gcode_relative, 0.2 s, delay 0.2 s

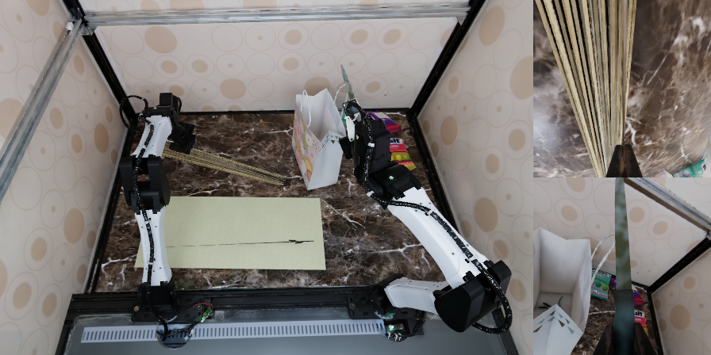R 382 -220 355, 95 -14 -29, 0 -89 46, 17. L 540 282 74, 29 -25 -92, 89 -30 36, 1. Camera -172 27 985, 53 -1 -85, -1 -100 0

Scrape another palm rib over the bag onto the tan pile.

T1 G91 G1 X0.0 Y0.0 Z0.0 A0.0 B0.0 C0.0 S0.0
T2 G91 G1 X-2.2 Y0.5 Z-4.5 A-0.2 B0.5 C0.0 S0.0
